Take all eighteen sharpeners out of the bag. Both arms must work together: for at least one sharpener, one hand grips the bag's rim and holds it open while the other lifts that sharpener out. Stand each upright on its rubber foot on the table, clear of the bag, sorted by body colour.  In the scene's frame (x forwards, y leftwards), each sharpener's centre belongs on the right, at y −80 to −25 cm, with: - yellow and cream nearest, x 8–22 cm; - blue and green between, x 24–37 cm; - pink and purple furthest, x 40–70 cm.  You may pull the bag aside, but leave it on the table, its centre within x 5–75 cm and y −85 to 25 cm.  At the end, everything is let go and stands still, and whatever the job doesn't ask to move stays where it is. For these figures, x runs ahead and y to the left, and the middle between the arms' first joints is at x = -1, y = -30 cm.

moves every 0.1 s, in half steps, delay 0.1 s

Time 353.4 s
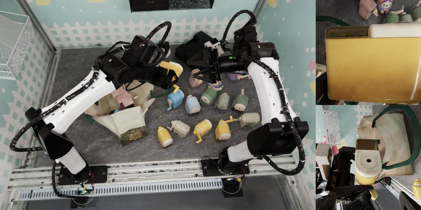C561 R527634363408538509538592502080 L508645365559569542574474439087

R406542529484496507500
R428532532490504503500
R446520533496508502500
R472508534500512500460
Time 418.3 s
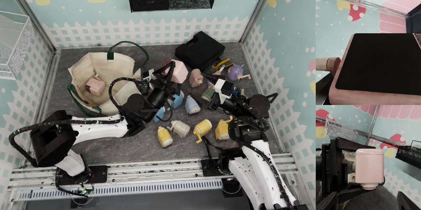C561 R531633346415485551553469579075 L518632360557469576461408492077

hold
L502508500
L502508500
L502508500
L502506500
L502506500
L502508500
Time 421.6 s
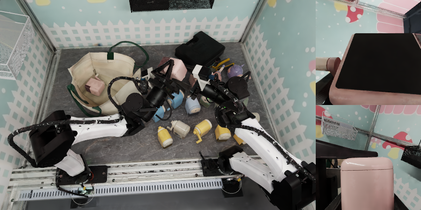C561 R516632356414488550551471581054 L517630360556468576460409490077

R502496498 L502506502
R502496498 L502506502
R502496498 L502506500
R502496498 L502506500
R502496498 L502506502
R500496498 L502506502
R500496498 L502506502
R500496498 L502506500
R500496498 L502506500
R500496498 L502506502
L500506502498502500519
R500496498 L502506502498502500519
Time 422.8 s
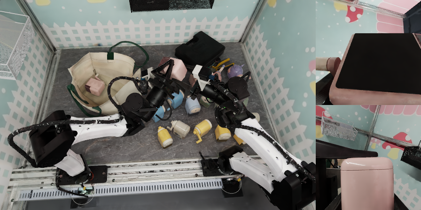C561 R516632356414488550551470581054 L517630360556467576460409490077

L502506500498502500517
R500508502 L500506500
R500512504494500498490 L500506502502496504500
R500512504494500498490 L498506504502496506500
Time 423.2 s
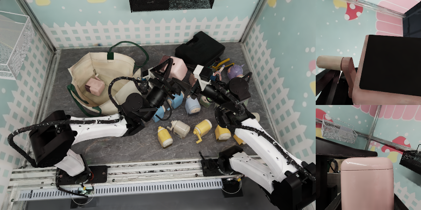C561 R516630356414485549551468580054 L517630360557467576458410492094

R500512504494500498490 L487514485502496506500
R500512504494500498490 L474522468502496504500
R500510504 L453532443
L442530423
R502496502 L440524433503496512500
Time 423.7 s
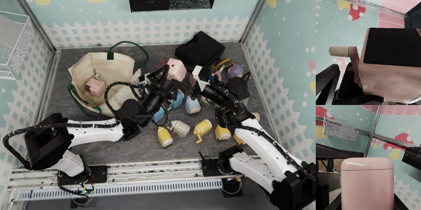C561 R516632355413488549550470581054 L513635355557469576460409492094

R504494504 L441516451507494522500
R506512530490506491490 L443496489512492537500
R509532557481508481490 L449490513513492549500
R513558593466514472490 L448502531512496567500
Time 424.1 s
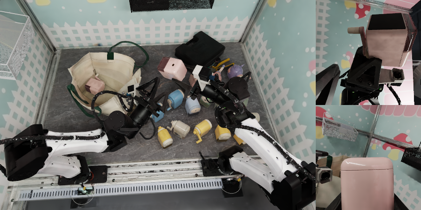C561 R516632357414489550551470581054 L504637347560473575470405490095

R514580613456516465490 L448518537510500581500
R515602619448518465490 L436522532507506589500
R517614621444520465490 L424524526505510590500
R522622615446522465490 L399532512501512594500
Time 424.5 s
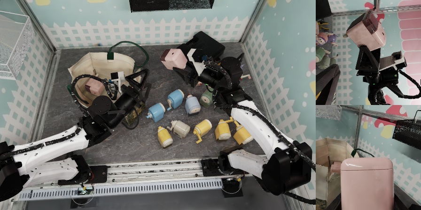C561 R519641376420511560557480580054 L490636355562490578504401484095

R526624612448522467490 L384538502497514596500
R528628606450522467490 L369540485495516594500
R530632600450522467490 L363540470493520590500
R533636592450522467490 L362546456493520588500
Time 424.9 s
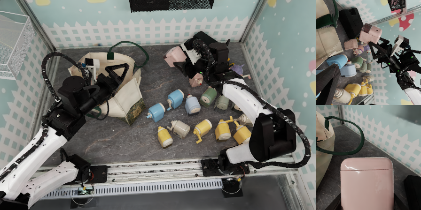C561 R522659396433539563565491575054 L466636360558517580545412485095

R535638586450520465490 L367546446493522586500
R540642580450520463490 L375542437495524582500
R542644574450520463490 L380534433498528580500
R544630565446516461490 L400530434498530570500
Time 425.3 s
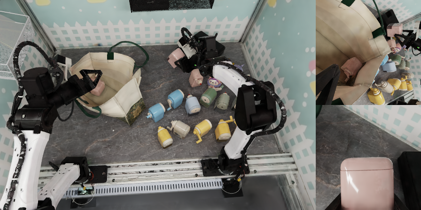C561 R526679413449563559574496567054 L438640356545542579577437490095

R547614557444512461490 L417524437499532562500
R544564533450504467490 L465520452500530542500
R540530502453498473490 L498508464503528524500
R530530472461494484490 L519500477505524512500
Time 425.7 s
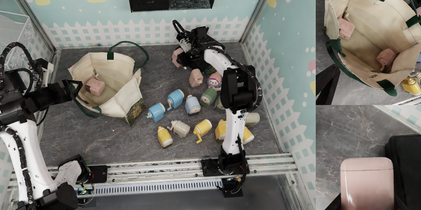C561 R532691428466580549579495562054 L422644350536556575590459488095

R516546459468492490490 L517488485508516508500
R509560452472492494490 L510484493508510506500
R504558458476492497490 L508482496508506504500
R504550466478494497490 L504484498506504502500
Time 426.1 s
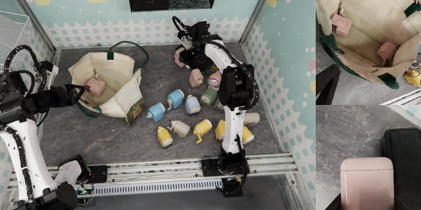C561 R534691427470585544578496562054 L424644348539557572590462481095

R502542470482494499490 L504488498
R502540472482494499490 L502494500
R501538474482494499490
R501536476484496499490
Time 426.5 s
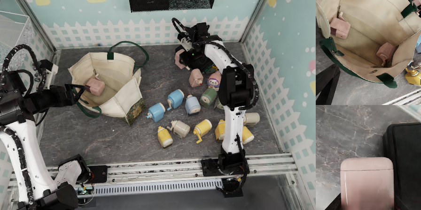C561 R535693426470586541578497563054 L425643348540556572590463478095

R499524482488496501490
R499508488494498504490
R496498496
R496496498
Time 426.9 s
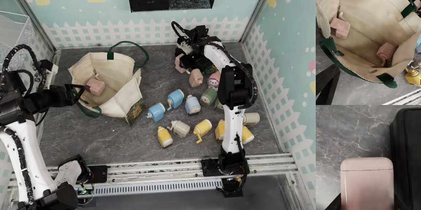C561 R535697423470589535577500564054 L425643348540556572590463478095

R498496500
R498496500
R500496502
R500494502
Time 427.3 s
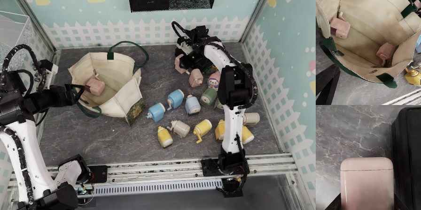C561 R535697423469589534577501564054 L425643348540556572590463479095

R500494502
R500494502
R500494502
R500494504
R500492504
R500500500492500508490
R502508496481500517490
R502522496475500521490
R504540492471500522490
R499554484475498515490
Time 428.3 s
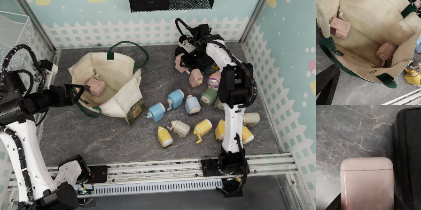C561 R536697424464588530576510564054 L425643348540556572590463479095

R493554484481498511490
R489534487488498507490
R489524489492498506490
R490522493492498504490
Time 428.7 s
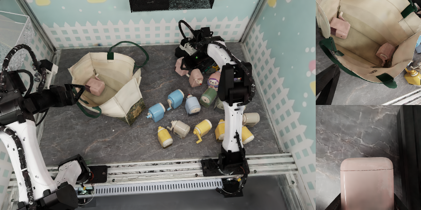C561 R536701422460588524576517563054 L425643348540556573590463479095

R492522494492500502490
R494522494492500502522
R494520494494500502522
R494518494494500502520
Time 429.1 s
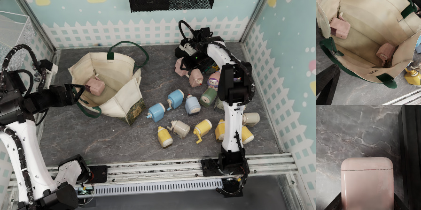C561 R536702422459588524575518563064 L425643348540556573590463479095

R496516494
R500516494
R500512496
R502504496
